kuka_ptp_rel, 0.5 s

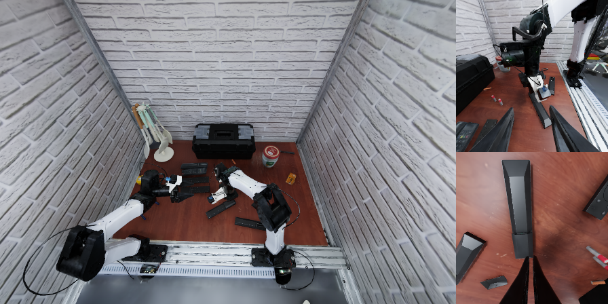R joints 39 105 77 -58 -4 -83, 270 -81 70, 0 9 -100, 86 50 5, 6. L joints -11 68 31 12 66 23, 243 91 210, 16 -97 -17, -99 -16 0, 55. Camera -112 -102 932, 63 2 -77, 3 -100 -1

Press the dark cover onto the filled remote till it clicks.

R: PTP_REL {A1 -0.07, A2 -0.02, A3 -0.32, A4 0.41, A5 -0.05, A6 0.14}
R: GRIP(6.4)
L: PTP_REL {A1 0.02, A2 0.04, A3 0.04, A4 0.16, A5 0.33, A6 -0.03}
L: GRIP(55.7)
